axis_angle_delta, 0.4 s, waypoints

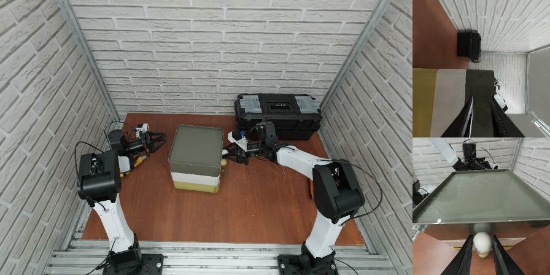R 379 -25 177, 10 93 -36, 99 -12 -3, 29. L 447 243 185, 42 -91 -1, 3 1 100, 30. Camera -122 59 880, 64 0 -77, 1 -100 1

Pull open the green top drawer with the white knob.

right position: -1.9 -4.8 0.1; rotation: 0.65 -0.37 0.66 0.3; gripper: 1.0
left position: 0.0 0.0 0.0; rotation: 0.81 0.08 0.59 0.8; gripper: 3.0
